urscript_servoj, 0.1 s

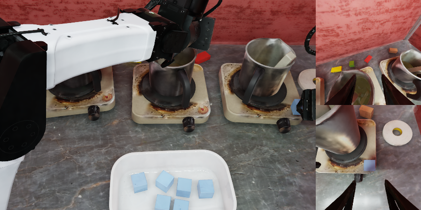R joints -9 83 46 -15 -6 -5, 362 -347 100, 61 -1 -79, -2 -100 -1, 55. L joints -42 121 104 -11 -20 -12, 493 -63 226, 84 -30 -45, -33 -94 2, 48. Camera -85 29 599, 67 -2 -74, 0 -100 2
servoj([-0.1517, 1.4544, 0.8008, -0.2669, -0.0994, -0.0937]) # right
rq_move(99) # right
servoj([-0.7287, 2.1192, 1.8085, -0.1864, -0.3410, -0.2040]) # left
rq_move(121) # left

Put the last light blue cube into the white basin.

servoj([-0.1338, 1.4961, 0.7990, -0.1689, -0.0617, -0.0452]) # right
rq_move(96) # right
servoj([-0.7082, 2.1121, 1.8244, -0.2207, -0.3148, -0.1852]) # left
